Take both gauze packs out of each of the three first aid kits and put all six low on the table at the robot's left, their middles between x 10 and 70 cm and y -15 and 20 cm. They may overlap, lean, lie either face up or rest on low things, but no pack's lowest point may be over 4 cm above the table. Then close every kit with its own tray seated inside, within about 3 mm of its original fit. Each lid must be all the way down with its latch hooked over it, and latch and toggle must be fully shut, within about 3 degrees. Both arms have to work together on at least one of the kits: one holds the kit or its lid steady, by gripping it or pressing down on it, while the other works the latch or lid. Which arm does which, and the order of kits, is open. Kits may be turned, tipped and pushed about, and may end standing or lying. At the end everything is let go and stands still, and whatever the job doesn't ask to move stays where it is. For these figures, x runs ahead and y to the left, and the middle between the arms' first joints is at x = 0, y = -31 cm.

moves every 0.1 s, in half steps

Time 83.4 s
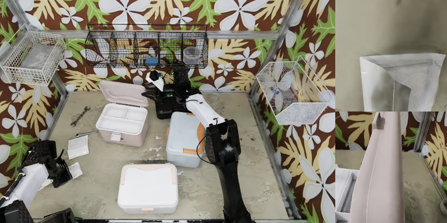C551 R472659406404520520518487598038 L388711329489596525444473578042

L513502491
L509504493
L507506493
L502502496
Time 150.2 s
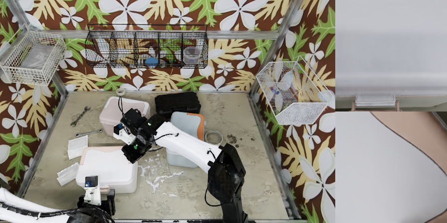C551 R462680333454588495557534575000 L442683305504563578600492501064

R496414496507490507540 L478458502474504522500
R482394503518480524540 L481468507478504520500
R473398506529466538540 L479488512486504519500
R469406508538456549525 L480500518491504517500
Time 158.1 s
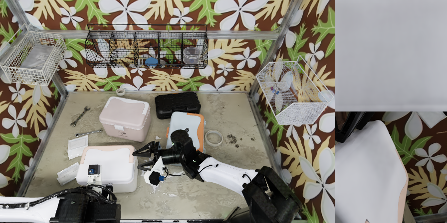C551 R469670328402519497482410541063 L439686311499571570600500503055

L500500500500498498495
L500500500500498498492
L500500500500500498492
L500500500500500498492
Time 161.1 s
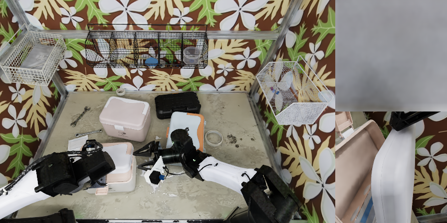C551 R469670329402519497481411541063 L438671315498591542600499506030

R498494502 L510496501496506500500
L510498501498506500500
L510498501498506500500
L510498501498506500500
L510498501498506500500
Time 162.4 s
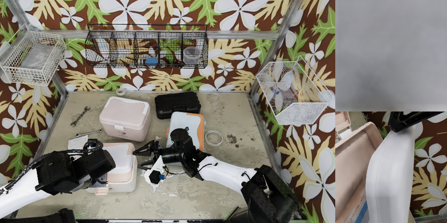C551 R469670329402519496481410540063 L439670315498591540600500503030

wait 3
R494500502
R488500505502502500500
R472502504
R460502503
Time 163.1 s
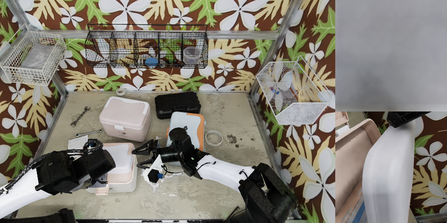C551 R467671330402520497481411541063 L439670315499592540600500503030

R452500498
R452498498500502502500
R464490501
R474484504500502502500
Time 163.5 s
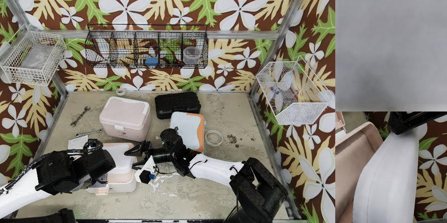C551 R461672330402520496480411541063 L439670315499592540600500503030

R484482505
R490484501
R494496498 L498500502502496500515
R494496498 L496498504504494500515
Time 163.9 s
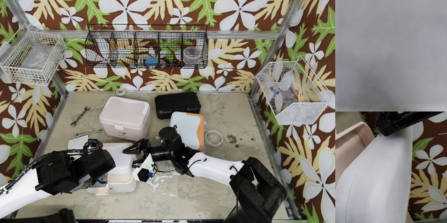C551 R460670331402520496480411540063 L439670315499592540600500503040

R494496496 L490492501516488501510
R494496496 L484486501528482502500
R494494498496502502500 L483478491546480502500
R494494498492502501500 L477476484560478501500
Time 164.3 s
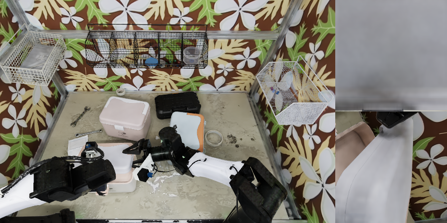C551 R460670331402520497480411541063 L440668312501586550600497503045

R496492502480504500500 L484480481558484501500
R498488506470506500500 L489482485554486496500
R501482514456508498500 L486486499540488499500
R502478520446510500500 L482494505528492506500
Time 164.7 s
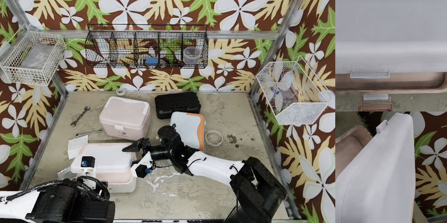C551 R459669331402521497481418555063 L442667306504576565600495500045

R504470530436510499478 L479498510517498515500
R505466541428512498478 L479500512510506523500
R504462550424514498488 L477502516498526544500
R504466554422514498500 L474504522489544561500
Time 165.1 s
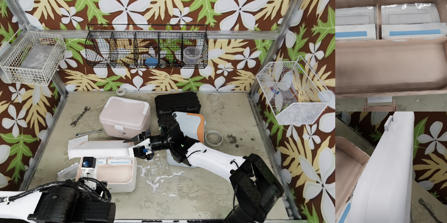C551 R459663339402520498486439578042 L441667308500576565600504496045

R504476552424512498500 L471506532474568578500
R504486552426512498500 L477504534461586585500
R506492549434510499500 L483502539451604580500
R504496546440510499500 L487504541446618576500
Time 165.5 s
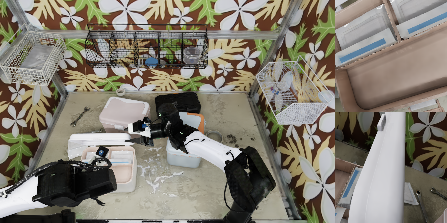C551 R459659349402519499493467594042 L435667314489584553586534463045

R505500539452506498500 L486504545447630564500
R505500533462504499500 L486504551447640556500
R505502518476502500500 L485500555452644542500
R505504510486500499500 L483498559457646531500
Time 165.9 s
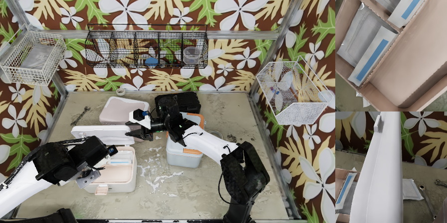C551 R459658354402519500496483599042 L431668321488592536550537422045

R504506502492500499500 L485498557466628519500
R504504502 L486498551475610510500
R504506500 L495498538486578505500
R504506500 L504498520494548500500
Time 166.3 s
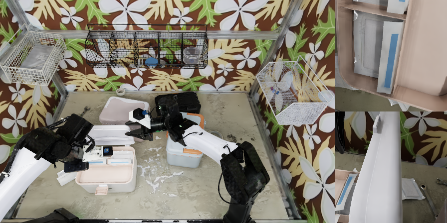C551 R459658354402519500497485599042 L425668327494596528512528405045

R504506500 L513498509498526498500
R504506500 L511498507498512496500
R504506500 L509498507500506496500
R504506500 L507498507
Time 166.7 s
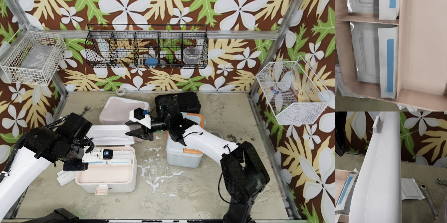C551 R459658354402519500497485599042 L426668328497596527502527404045

R502506500 L508500505
R500506500 L508500505
R500506498 L506500504
R500504498 L504500504
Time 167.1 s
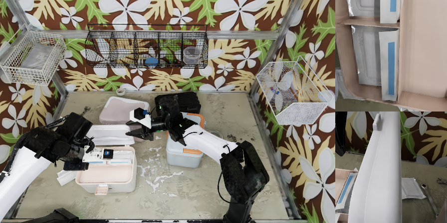C551 R459659354402519499496486599042 L427668328498596527502527404045

L502500502
hold
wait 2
L503506510502500498500
L506514523506500497500
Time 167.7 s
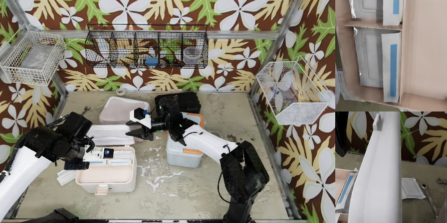C551 R459659354402519499496486599042 L427668329499596528503528404045

L505538535506502498500
L503564538
L497578534
L497576532
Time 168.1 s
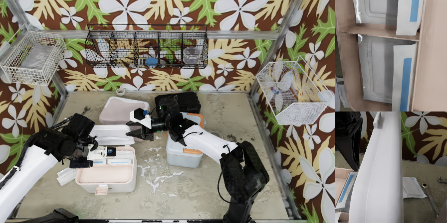C551 R460659354402520499496486599042 L427676334499596529504529404045

L498562524
L501554516502504500500
L501552508
L502554502
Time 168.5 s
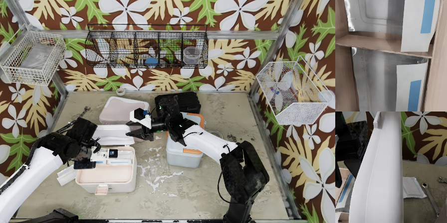C551 R460659354402520499496486599042 L426684336499596530504530405045

L500552496496504502500
L498544494
L497530490496502502500
L495522484494502503500
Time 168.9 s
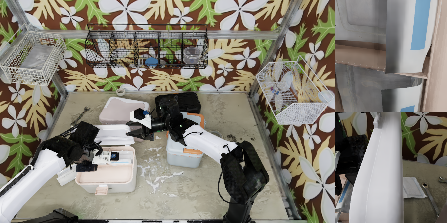C551 R460659354402520499496486599042 L426689336499596529504529404045

L494512475494502503500
L495506467494500503500
L493500459494502503500
L492496455494500503500
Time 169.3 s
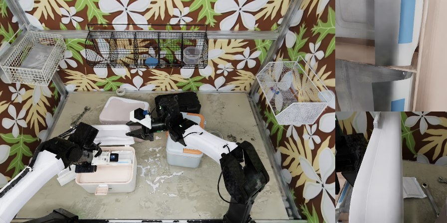C551 R460659354402520499496486599042 L426688334499596528504529404045

L494494453494500503500
L496496455494500503500
L495496461
L494496469498500504500
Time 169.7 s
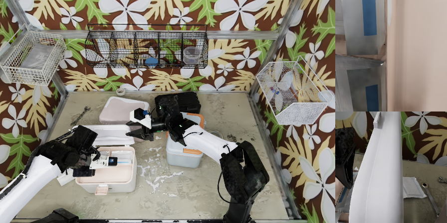C551 R460659354402520499496486599042 L426686330500596528503528404045

L495498482
L495498490
L494500503498500504500
L495498516
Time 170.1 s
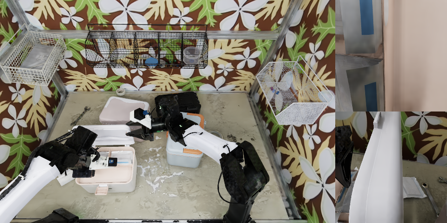C551 R460659354402520499496486599042 L427686329500596528503528404045

L496498522
L496498526
L497498518500502502495
L497498512500502502495
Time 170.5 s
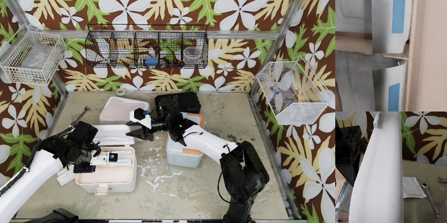C551 R460659354402520499496486599042 L426685333498596527504527404042

L500500504500504500492
L500500500500504500492
L500500500500504500494
hold
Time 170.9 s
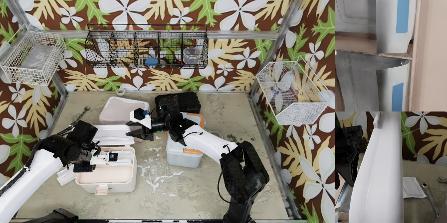C551 R460659354402520499496486599042 L426685333499596527503527404033

L500500500500502502492
L500500500500502502495
L500500500500500500492
L500500500500500500492
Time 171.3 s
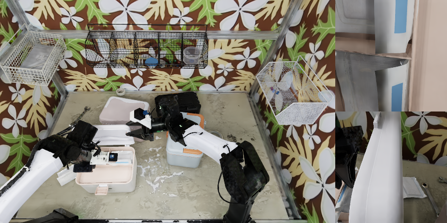C551 R460659354402520499496486599042 L426685333499596527503527404022

L500500500500500500492
L500500500500500500492
L500500500500500500492
L500500498500500500494
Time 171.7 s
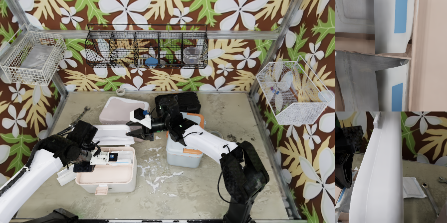C551 R460659354402520499496486599042 L426685333499596527502527404010

L500500500500500500495
L500500498500500500495
L500500498500500500495
hold
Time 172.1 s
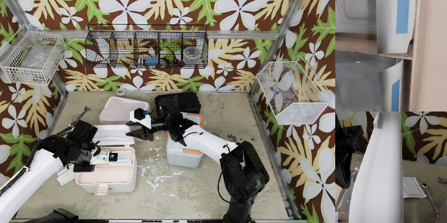C551 R460659354402520499496486599042 L426685333499596527502527404004

hold
hold
L498502498500500502506
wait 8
L496498496
L497492492496500502500
L497480492
L498468494
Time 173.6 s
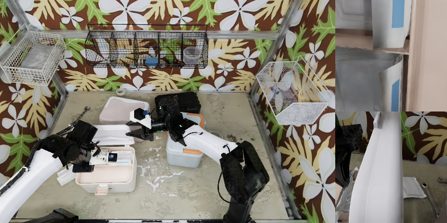C551 R460659354402520499496486599042 L425684332498597526502526404004

L502464502500500498500
L503470506502500498500
L504482504
L504490502
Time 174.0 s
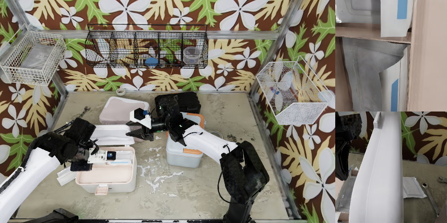C551 R460659354402520499496486599042 L425681332498596526502527404004

L504492504
L504492504
L503492506
L503492506
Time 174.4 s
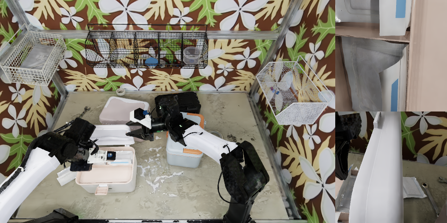C551 R460659354402520499496486599042 L425680332498596526502527404004

L503492506
L504496504
hold
hold
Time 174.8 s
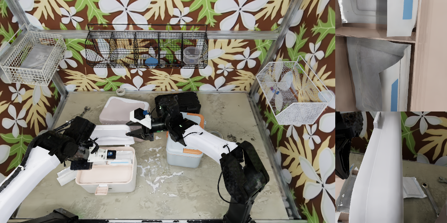C551 R460659354402520499496486599042 L426680333498596527502527404004

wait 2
L499494490498500500500
L495488482494498502500
L494462471494498502500
L493440461494498502500
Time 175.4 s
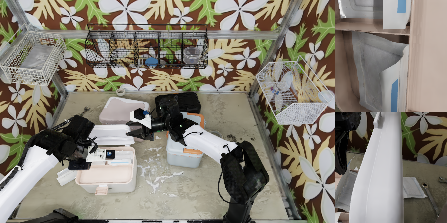C551 R460659354402520499496486599042 L425676331497597526502526403004

L497426460
L497422458498498500500
L499444468500498500500
L498466480500496500500
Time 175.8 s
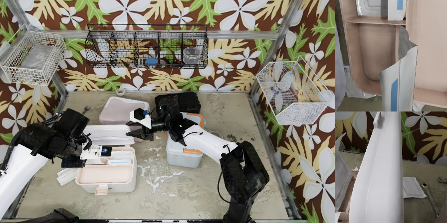C551 R460659354402520499496486599042 L426664328499596527501527404004

L495488486
L495496492
L497498494
L498500496
